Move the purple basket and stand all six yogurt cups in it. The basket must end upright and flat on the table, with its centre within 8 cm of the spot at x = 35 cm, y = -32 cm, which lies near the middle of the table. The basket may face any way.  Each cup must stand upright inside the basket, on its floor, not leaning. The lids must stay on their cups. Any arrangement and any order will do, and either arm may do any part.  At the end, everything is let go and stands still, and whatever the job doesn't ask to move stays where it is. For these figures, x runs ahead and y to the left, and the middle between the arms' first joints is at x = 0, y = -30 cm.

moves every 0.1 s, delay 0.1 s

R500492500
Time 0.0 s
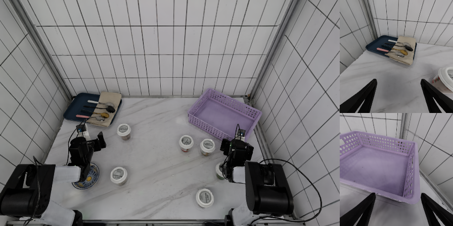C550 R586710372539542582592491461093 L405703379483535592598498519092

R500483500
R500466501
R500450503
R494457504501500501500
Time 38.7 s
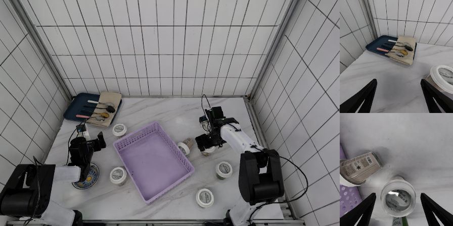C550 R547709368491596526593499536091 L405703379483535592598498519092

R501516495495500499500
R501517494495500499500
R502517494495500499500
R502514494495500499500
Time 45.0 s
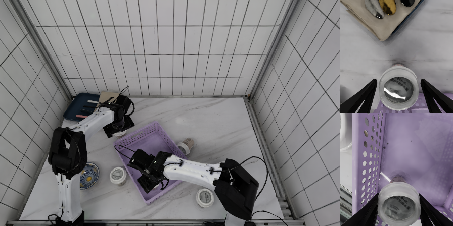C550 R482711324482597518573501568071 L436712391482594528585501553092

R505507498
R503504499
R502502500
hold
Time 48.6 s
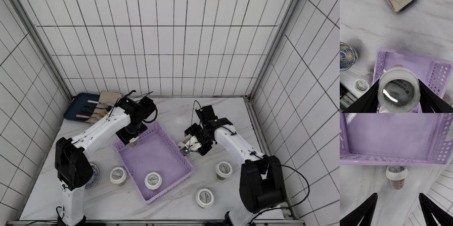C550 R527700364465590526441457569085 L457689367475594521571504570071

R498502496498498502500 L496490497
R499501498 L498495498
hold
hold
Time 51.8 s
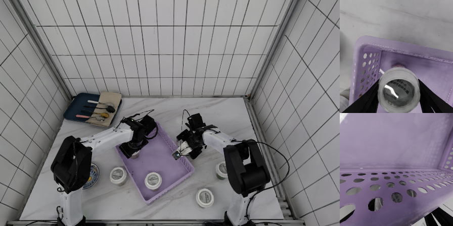C550 R518719368463590524441457568085 L456712364474594522571503570071

hold
hold
R500500499500500500495 L500499501500500499515
R500500499500500500495 L500499501500500499515
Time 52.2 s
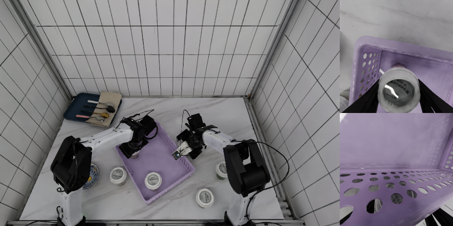C550 R518719368463590524441457569084 L456712364474594523571502570073

R500499499500500500490 L500499500500500500511
R500498500500500501490
R500498501500500501490 L500496499
R500498501500500501490 L499492499
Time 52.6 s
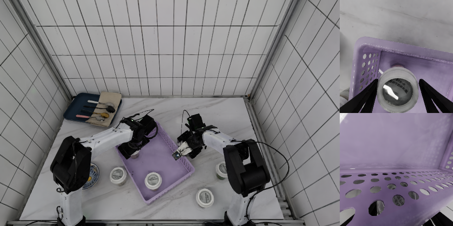C550 R518719368463590524441458569072 L456712364475594524571501570085

R500493500500500501490 L499480497499502500500
R500488500500500501490 L499467496499505500500
R500474501499501501495 L498460493500510499500
R500459502498501501495 L497459490499515500500
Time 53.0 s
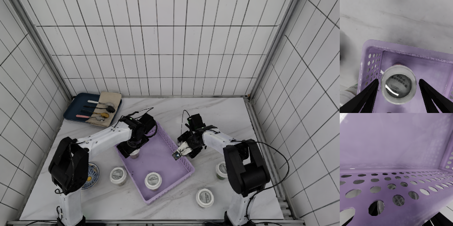C550 R519719368464590523441458569070 L456707364476594525573501569085

R499446507496504504495 L495472483498521501500
R499439511495507507505 L495484480496526502500
R500449511490511510500 L495497476495531502500
R502463509485513513500 L497503477496534501500
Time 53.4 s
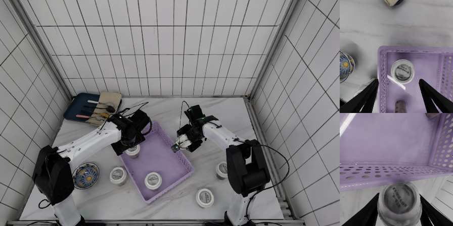C550 R517707371462590521444460573070 L453696359480593530584500554085

R502481508481516515500 L501504479497536500500
R501494507479517518500 L503502482498536498500
R498496507480517520500 L505501485499537497500
R496491511482518522500 L505502485498537497500
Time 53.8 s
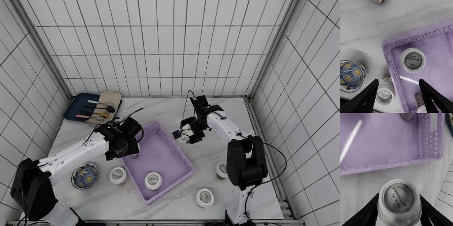C550 R519703375454588514462466586070 L449696351488594532597504524085

R494486516486519524500 L505502484498537497500
R493484518488520526500 L504502485498537497500
R492484520490520528500 L504502484499537497500
R492486522492520529500 L504502483499538497500
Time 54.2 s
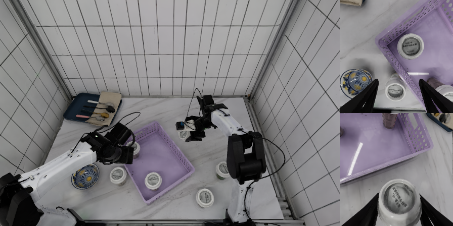C550 R520703378443582511484475596070 L448696345498594533600504495085

R493489521493521530500 L505502483499538497500
R493490522494521530500 L505501482499538497500
R493485525498522531500 L505501482499538497500
R493478530502522532500 L505502481498538497500
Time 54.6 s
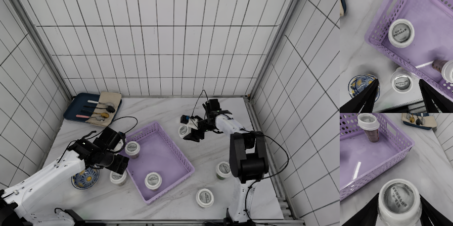C550 R520705383428567520515487598070 L445696338510595531591504458085

R495471532507523532500 L505502482498535497500
R496463535511524532500 L505503481497533497500
R497456537515524531500 L505504483497527497500
R498450538518523530500 L505505485497523497500
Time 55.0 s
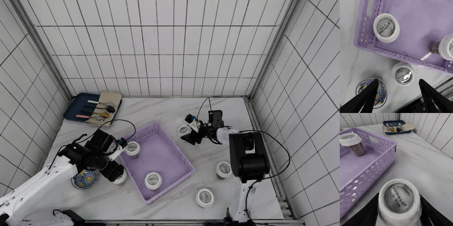C550 R519711387422550537543501590070 L444696333518595527574505433085

R500451536520520525500 L507506489497517496500
R501460532519518521500 L507507492496512496500
R501472524516513515500 L508505495497508496500
R500480517513508510500 L508504497497505496500
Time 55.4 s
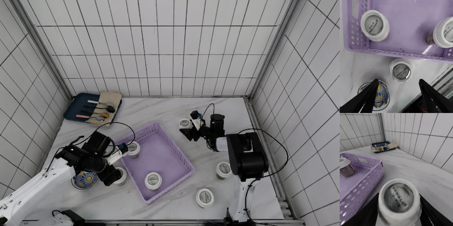C550 R520706395423530557561505579070 L443697330521595523563504423085

R500478513512505506500 L508503497497503496500
R500477511511503504500 L508502498497503495500
R500479508510502502500 L508502498497502495500
R499483506509501501500 L508502498497502495500
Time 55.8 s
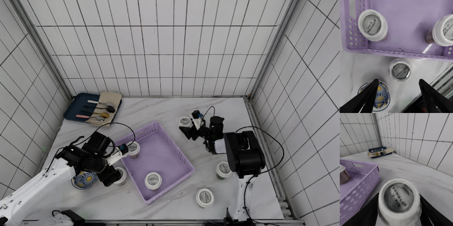C550 R520705397425523562565506576070 L443698330522595522562504422085

R499485505508501501500 L506502499498502496500
R499485505508500501500 L505501500499501497500
R500487504507500501500 L503501501
R500490503505500500500 L502501502
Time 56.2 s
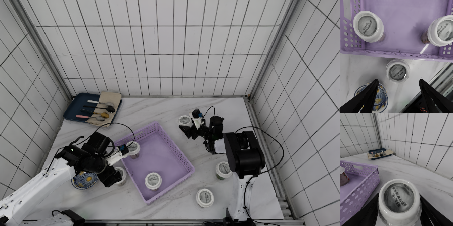C550 R520703398425520563565504576070 L445698329526595520561500421085

R500493503503500500500 L501501502
R500496502
R500497502
R500497502
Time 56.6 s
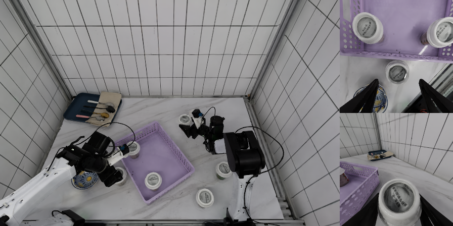C550 R520701398425519563565502576070 L445698330527594520561500420085

R500498501
R500498501
R500497501
R500497501
R500498501
R500498501
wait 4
R501507500 L500509501500500501506
R500514500 L500518502500500501506
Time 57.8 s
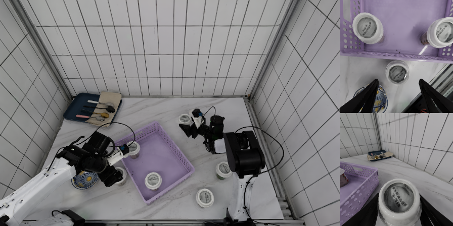C550 R520701398425518564565501576070 L445698330527594520561500420086

R500522500 L500528502
R501529500 L501531504
R501527499 L502527506
R501522499 L504521508503500499500
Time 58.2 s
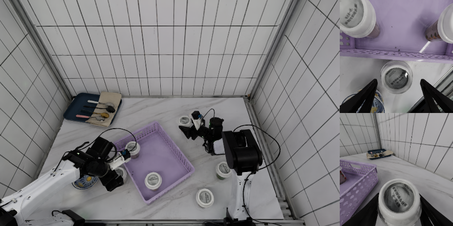C550 R519706399425519563565502576070 L444708328525595517561498421090

R501513499 L504512509504500498500
R501510499 L503507509504500498500
R501508499 L503502507503500499500
R501507498 L502500505
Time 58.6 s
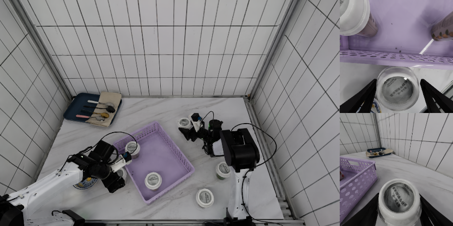C550 R519709399425518563565502576070 L445713329525595518561499421090

R501508498 L502499504
R501508498 L501499503
R501509498 L501499502
R501508498 L501499502
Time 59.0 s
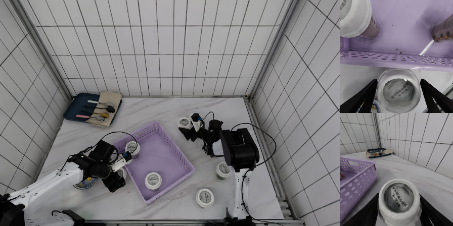C550 R519709399425518564565501576070 L445713329526595519561499421090

R501506498 L501499502
R501503498 L501499502
R501502498 L501499502
R501503498 L501498501
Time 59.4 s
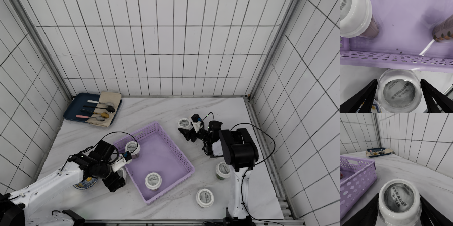C550 R519710399425518564565501576070 L445713330525595519561500421090

R501503498 L501498501
R501502499 L501498501
L501498501
L501498501
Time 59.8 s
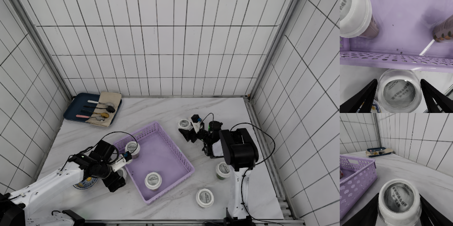C550 R519711398425518564565501576070 L445714330525595519561500421090

L501498501
R501500500500500500522 L501498501501500499495
R500500500500500500522 L500498501501500499495
R500500500500500500514 L500498501500500500490
L501498500500500500490
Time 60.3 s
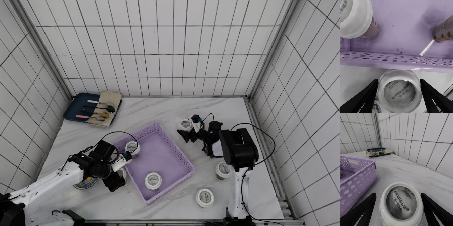C550 R519710398425517564565500576091 L445713330525595519561500421085

R500503500496501497500 L501498500500500500490
R500503500494502495500 L499500499500500500490
R501503500488503488500 L499493499499500500490
R500497501484505483500 L499485498499500500490
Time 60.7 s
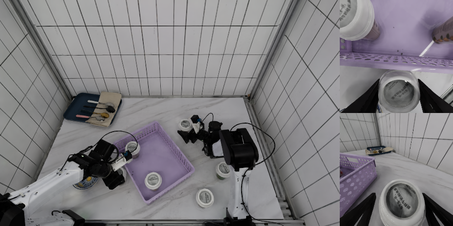C550 R520713398426522564565502576091 L445713330526595520561500421072

R499491502482505478500 L500464499500499500495
R498492501479506476500 L501446499500499500495
R500502497474506474500 L503436500500493500495
R504512491470507473500 L503437497498487500505
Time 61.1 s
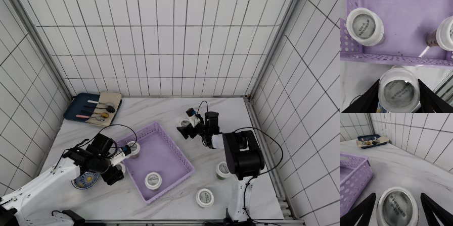C550 R519709401435543563569499572091 L446701333526594522561502421072

R506514487468508472500 L506459495495476501500
R508512483468508473500 L508477496494467501500
R508511482468508474500 L510495501493459502500
R509516480467507474500 L510503506494453502500
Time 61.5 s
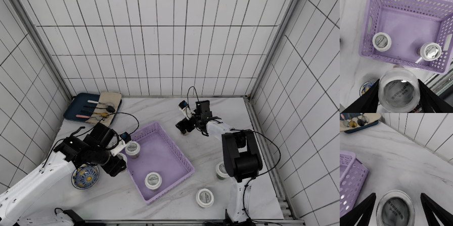C550 R518708403450567555573498568091 L451685334525593528572501430072

R510523476469506478500 L511503512497449502500
R511524473473505482500 L512501515500447501500
R510519472479504488500 L512499517501446501500
R507511479486503492500 L510499516502446501500
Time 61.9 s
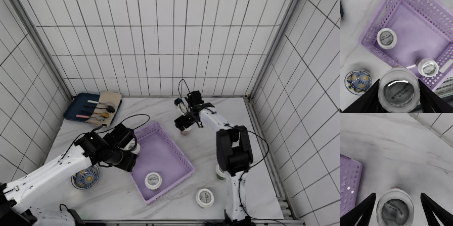C550 R519709403468585541576498564091 L457686335511595529593500464072

R503505484491502496500 L509500515502446501500
R500501489494501498500 L508501513502446502500
R498500492496501499500 L507501511501447503500
R497499493496501499500 L506501510501449504500
